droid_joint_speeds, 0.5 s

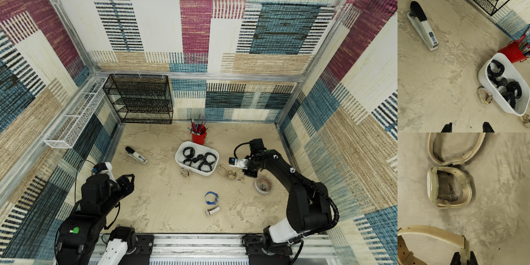R joints 7 93 63 -46 -8 -69, 329 -243 81, 20 15 -97, 96 -24 16, 7. L joints -5 32 54 -58 2 -39, 197 284 269, 79 -10 -61, 30 -80 51, 25. Camera -60 18 894, 62 -1 -78, 0 -100 2

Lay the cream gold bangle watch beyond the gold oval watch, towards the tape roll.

[-0.12, 0.17, -0.22, 0.33, -0.03, -0.05, 1.00, 0.00, 0.00, 0.00, 0.00, 0.00, 0.00, 0.72]
